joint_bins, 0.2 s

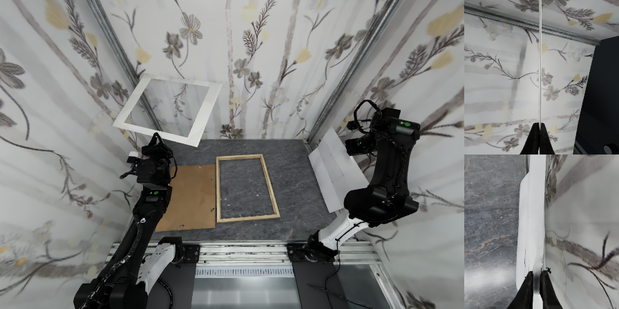R joints -28 106 129 -85 2 -30, 365 -500 310, 38 -24 -89, -2 -97 25, 9. L joints 0 56 44 29 -18 -98, 354 351 420, 91 29 28, -33 12 94, 2. Camera -55 61 802, 63 -1 -77, -1 -100 1

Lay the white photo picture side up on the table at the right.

125 127 122 133 127 125 0 128 128 128 128 128 128 0
